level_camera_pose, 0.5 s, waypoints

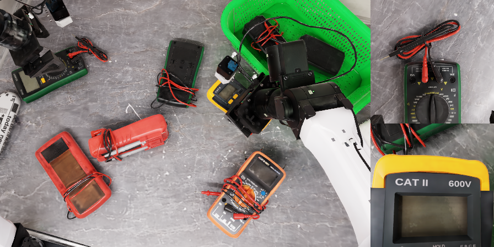R 121 662 239, -36 88 30, 65 1 76, 68. L -300 646 365, 36 92 19, 48 -1 -88, 88. Camera 750, 0 96 29, 100 0 0
R530665310464588530565501576068 L425662341536592519548499412088

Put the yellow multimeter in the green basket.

R545653313465590528564501576063
